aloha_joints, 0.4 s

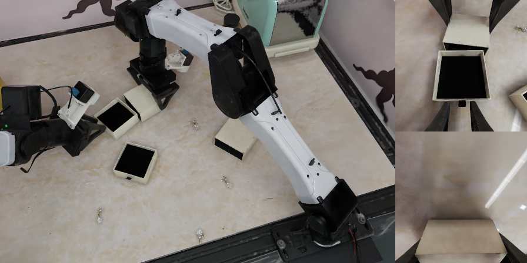R joints 29 150 140 -81 -8 94, 432 -52 26, -7 13 -99, -92 -39 2, 78. L joints -17 104 47 9 32 30, 368 96 40, 39 -67 -63, -87 -49 -1, 27. Camera -107 -4 700, 50 -16 -85, -29 -96 0
[-0.301, 1.808, 0.827, 0.152, 0.565, 0.521, 0.29, 0.506, 2.619, 2.451, -1.406, -0.147, 1.641, 0.83]

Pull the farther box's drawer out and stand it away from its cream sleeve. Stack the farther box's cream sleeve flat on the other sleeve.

[-0.311, 1.840, 0.841, 0.141, 0.537, 0.505, 0.30, 0.506, 2.619, 2.451, -1.406, -0.147, 1.641, 0.78]
